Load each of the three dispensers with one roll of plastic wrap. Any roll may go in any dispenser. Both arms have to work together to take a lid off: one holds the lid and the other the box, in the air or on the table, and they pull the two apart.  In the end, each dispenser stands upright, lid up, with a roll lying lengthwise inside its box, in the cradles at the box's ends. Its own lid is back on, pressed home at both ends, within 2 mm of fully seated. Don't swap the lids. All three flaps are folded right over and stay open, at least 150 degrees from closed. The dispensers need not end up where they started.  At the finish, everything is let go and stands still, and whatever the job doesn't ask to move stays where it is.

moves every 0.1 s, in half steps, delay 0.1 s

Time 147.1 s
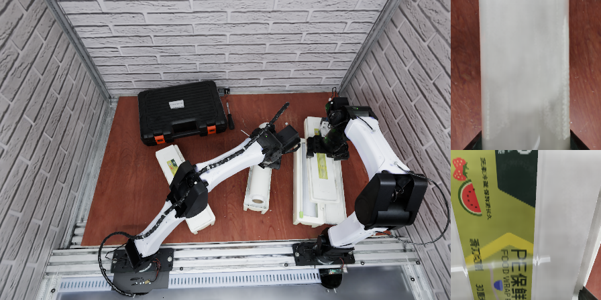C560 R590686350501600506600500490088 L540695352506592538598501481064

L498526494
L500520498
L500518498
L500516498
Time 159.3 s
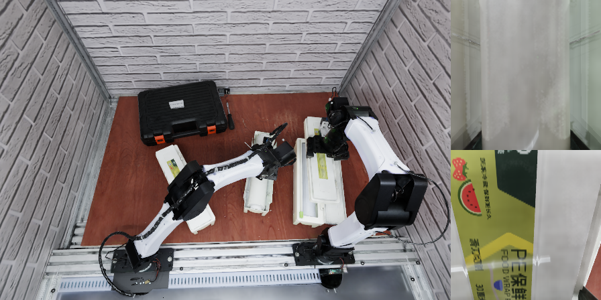C560 R590686350501600506600500490088 L540710350506592539598501482064

L502504500
L500504500
L500504500
L500504498
L500504498
L500502500500500500514
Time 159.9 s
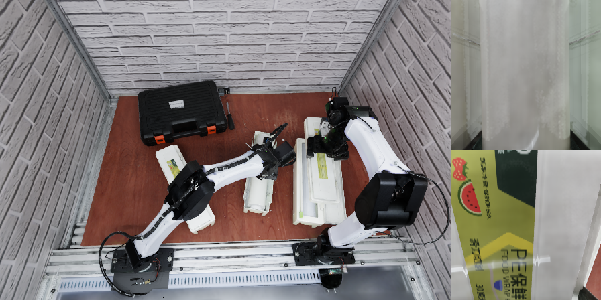C560 R590686350501600506600500490088 L540710350506592539598502482064

L500498500500500500506
L500498500500500500505
hold
L500488498
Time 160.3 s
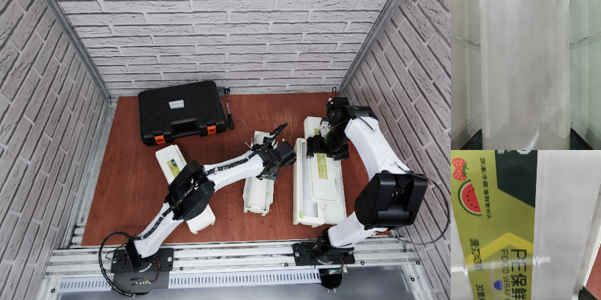C560 R590686350501600506600500490088 L540710350505592540598502482069

L502480498
L502454494
L502430492
R484502499 L501408488
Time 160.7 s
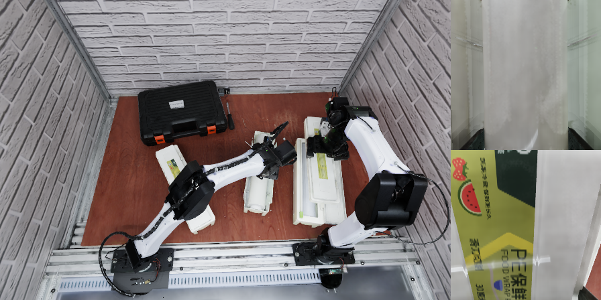C560 R590686350501600506600500490088 L540706350505592540598503482069

R468504498 L497398482
R464504498 L493410478
R448508497500506500490 L471426477498500492500
R434512497500508500490 L447442477499498488500
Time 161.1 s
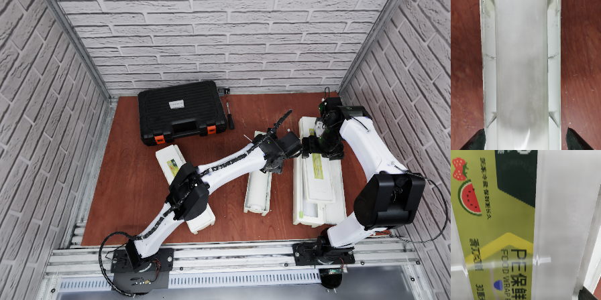C560 R584686350500600506600500492088 L541696350506591541598502482069

R422514496500510500490 L435438481499498480500
R418516496500510500490 L436420495504498464528
R422520498498514498490 L437416509508498454528
R422522500498514498490 L433428509510498452515
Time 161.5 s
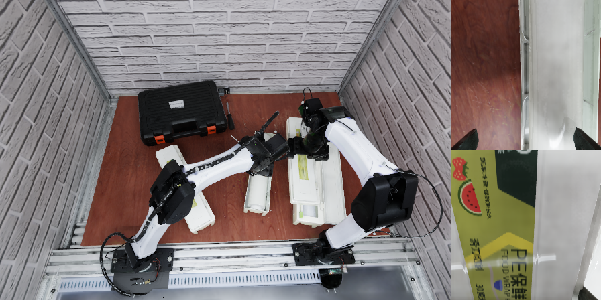C560 R570687349499600506600501493088 L526694347507592538599499484096

R422520504500514498490 L438438507510500450500
R420514508502514498490 L444444505510502450500
R417510512504514498490 L448444505510504450500
R419512512504514498490 L448442507510506450500
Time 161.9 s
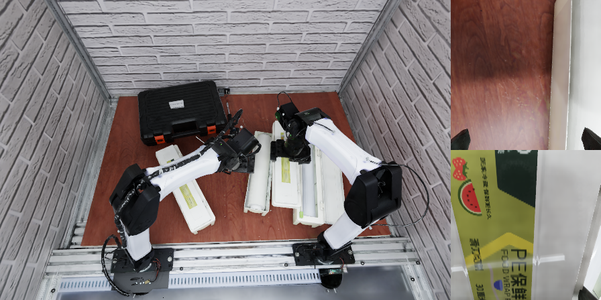C560 R554690348500600505600500490088 L509692348521589540598482489096

R427514508504514498490 L452444506512506453500
R441514509502514496490 L460446502512508455500
R455512510502512496490 L474448499512508461500
R471520511502510496490 L486450497512510467500
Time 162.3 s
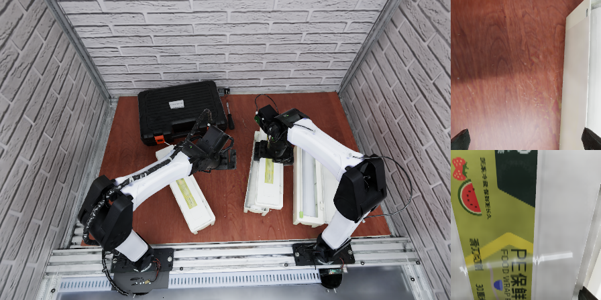C560 R544691348500600505599501488088 L499690349531585542595469491096

R484526507502508496490 L494452498509510470500
R490530507502506496490 L496456496509508474500
R494532506502506496490 L496458494509508476500
R496536504 L498460492509508478500
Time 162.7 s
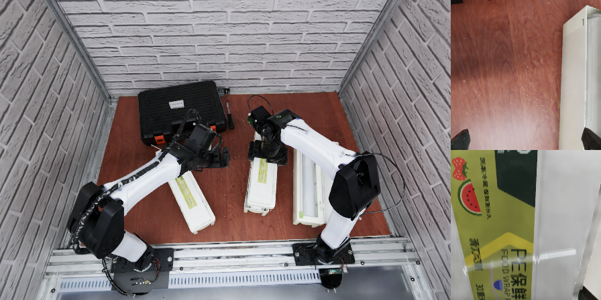C560 R541693349500600507599501485088 L496689349537582542592463490096

R500536500498504494490 L502460492509508480500
R502536502 L508460492509506482500
R506536500 L510462493509506484500
R508534500 L510462493509506486500
